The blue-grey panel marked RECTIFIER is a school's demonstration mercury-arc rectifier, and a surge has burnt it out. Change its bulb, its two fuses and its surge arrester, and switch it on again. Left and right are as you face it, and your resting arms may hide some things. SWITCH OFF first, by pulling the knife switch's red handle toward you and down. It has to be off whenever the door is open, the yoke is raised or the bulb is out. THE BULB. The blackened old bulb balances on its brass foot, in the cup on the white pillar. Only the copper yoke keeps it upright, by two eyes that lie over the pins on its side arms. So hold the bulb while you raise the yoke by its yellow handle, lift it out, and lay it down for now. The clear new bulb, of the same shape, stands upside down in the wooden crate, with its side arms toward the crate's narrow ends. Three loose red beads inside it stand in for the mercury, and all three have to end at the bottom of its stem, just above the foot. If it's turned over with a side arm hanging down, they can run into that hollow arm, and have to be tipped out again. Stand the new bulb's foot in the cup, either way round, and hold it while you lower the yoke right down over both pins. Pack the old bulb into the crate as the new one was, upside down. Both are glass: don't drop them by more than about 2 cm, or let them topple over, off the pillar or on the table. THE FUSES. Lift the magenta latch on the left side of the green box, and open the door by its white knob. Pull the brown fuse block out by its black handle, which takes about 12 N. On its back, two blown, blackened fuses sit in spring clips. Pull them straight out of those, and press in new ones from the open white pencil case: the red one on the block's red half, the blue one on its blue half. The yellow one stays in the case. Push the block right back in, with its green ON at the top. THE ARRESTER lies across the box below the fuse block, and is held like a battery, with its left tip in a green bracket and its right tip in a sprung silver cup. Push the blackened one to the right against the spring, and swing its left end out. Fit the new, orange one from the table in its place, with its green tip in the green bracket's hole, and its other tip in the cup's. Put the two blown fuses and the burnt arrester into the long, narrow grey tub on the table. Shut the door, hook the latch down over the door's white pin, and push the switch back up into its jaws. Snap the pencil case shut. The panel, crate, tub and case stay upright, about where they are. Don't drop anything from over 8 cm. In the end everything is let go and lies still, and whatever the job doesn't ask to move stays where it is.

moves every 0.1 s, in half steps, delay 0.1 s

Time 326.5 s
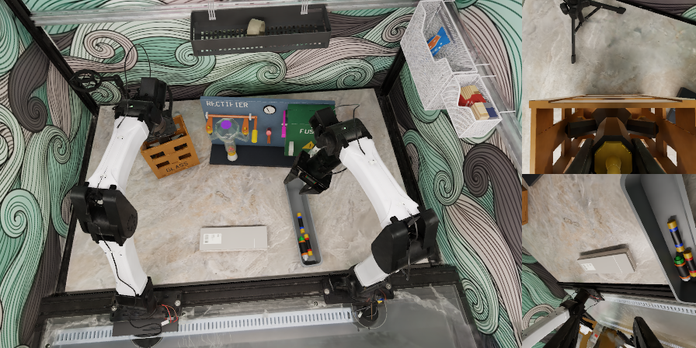C563 R518697339449585487580541456045 L418704392481588543592501539034

L502520502
L502516502
L502516500
L502514500
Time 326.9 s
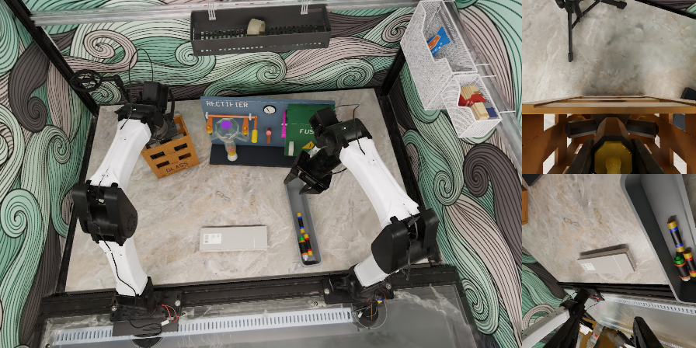C563 R518697339449585487580541456045 L418708393481589542592501539034

L502514500
L502510500
L502510500
L502508500
